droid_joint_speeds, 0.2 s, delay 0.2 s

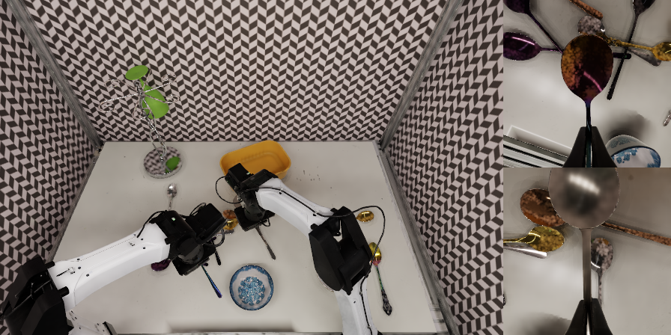R joints 38 119 98 -61 4 12, 346 -47 71, 14 3 -99, 43 -90 3, 6. L joints -48 89 67 -60 -8 -82, 219 105 105, 18 0 -98, 57 -82 10, 4. Camera -88 -41 889, 62 0 -78, 0 -100 0

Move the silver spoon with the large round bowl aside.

[-0.37, -0.12, -0.20, 0.14, -0.07, -0.31, 1.00, -0.27, 0.42, 0.48, -0.08, 0.01, -0.01, 1.00]
